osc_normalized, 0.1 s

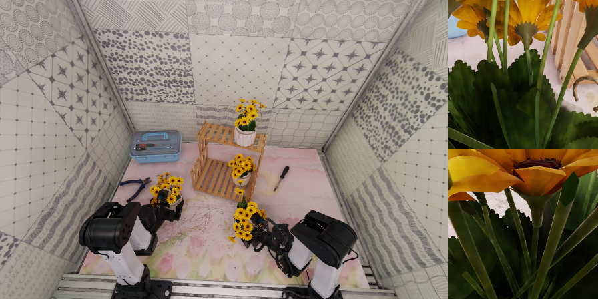R 244 -62 45, 59 74 -31, 78 -62 0, 93. L 337 267 50, 91 -27 -32, -29 -96 0, 93. Camera -59 39 857, 67 0 -75, 4 -100 3

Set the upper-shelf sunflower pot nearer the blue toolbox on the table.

[-0.017, -0.018, 0.007, -0.024, 0.023, 0.001, -1.00, -0.021, 0.008, 0.008, 0.011, 0.024, -0.005, -1.00]
